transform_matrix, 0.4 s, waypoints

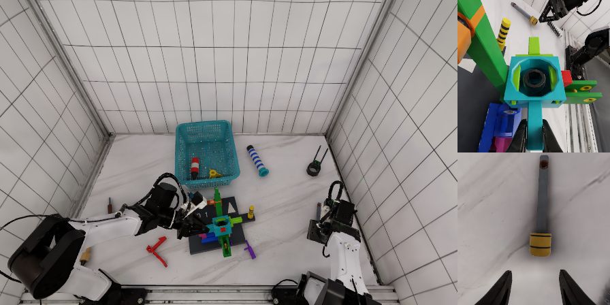R 204 -385 55, 39 -9 -92, -27 -96 -3, 50. L 198 18 107, -9 -88 -47, -85 -18 50, 14. Camera -123 -60 886, 65 0 -76, 0 -100 0
right matrix: 0.878 -0.274 0.393 0.204 -0.261 -0.961 -0.087 -0.385 0.402 -0.027 -0.915 0.055; gripper: 0.050
left matrix: 0.518 -0.851 -0.089 0.198 -0.440 -0.176 -0.881 0.018 0.734 0.495 -0.465 0.107; gripper: 0.014

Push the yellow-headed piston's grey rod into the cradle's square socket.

right matrix: 0.853 -0.297 0.429 0.211 -0.266 -0.955 -0.133 -0.394 0.449 0.000 -0.893 0.059; gripper: 0.051
left gripper: 0.000
